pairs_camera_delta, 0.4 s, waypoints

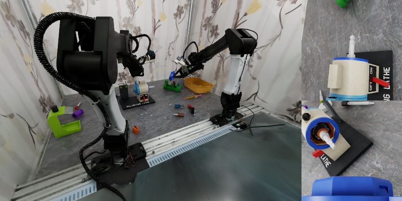R 175 -175 879, -90 41 15, 16 -3 99, 50. L -52 -151 676, 36 24 90, 40 84 -38, 23. Camera 430, 0 -88 -48

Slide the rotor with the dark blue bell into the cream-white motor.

R: position x=-26 y=+9 z=+5 rotation rx=+24.3 ry=-5.8 rz=-5.3 grip=-41 | L: position x=-1 y=-2 z=+1 rotation rx=+0.4 ry=-0.3 rz=+0.0 grip=-1
